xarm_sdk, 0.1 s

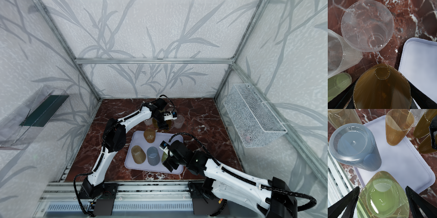R 161 -89 111, 35 48 -81, 81 -59 0, 94. L 403 -82 75, 7 -46 -88, -99 -12 -1, 75. Camera -48 -59 799, 64 0 -77, 0 -100 0
right.set_servo_cartesian([160.9, -89.3, 111.3, 179.7, -36.1, 54.3])
right.set_gripper_position(842)
left.set_servo_cartesian([403.1, -82.4, 75.2, -179.4, -27.8, -83.2])
left.set_gripper_position(673)

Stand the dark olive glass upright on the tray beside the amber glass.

right.set_servo_cartesian([160.8, -89.3, 111.3, 179.7, -36.1, 54.4])
right.set_gripper_position(850)
left.set_servo_cartesian([396.1, -80.8, 103.6, -179.0, -28.2, -82.9])
left.set_gripper_position(551)
